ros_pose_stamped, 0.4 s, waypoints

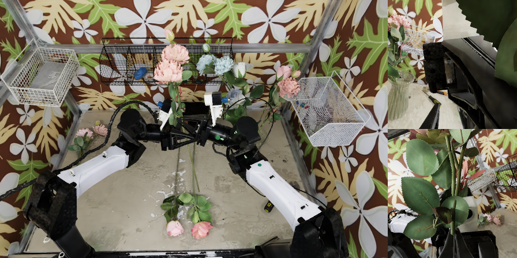R 316 -27 421, 29 93 20, 87 -17 -46, 3. L 301 -62 362, -18 -98 9, -91 20 36, 33. Camera -97 -56 899, 62 -1 -78, -2 -100 0
right_pose: {position: {x: 0.3156, y: -0.0273, z: 0.4207}, orientation: {x: -0.585, y: -0.239, z: -0.494, w: 0.597}}
right_gripper: {position: 0.0027}
left_pose: {position: {x: 0.3007, y: -0.0617, z: 0.3618}, orientation: {x: 0.520, y: -0.431, z: 0.359, w: 0.645}}
left_gripper: {position: 0.0334}

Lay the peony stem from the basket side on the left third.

right_pose: {position: {x: 0.3138, y: -0.0284, z: 0.4253}, orientation: {x: -0.577, y: -0.243, z: -0.498, w: 0.600}}
right_gripper: {position: 0.0000}
left_pose: {position: {x: 0.3116, y: -0.0604, z: 0.3616}, orientation: {x: 0.528, y: -0.415, z: 0.372, w: 0.641}}
left_gripper: {position: 0.0338}
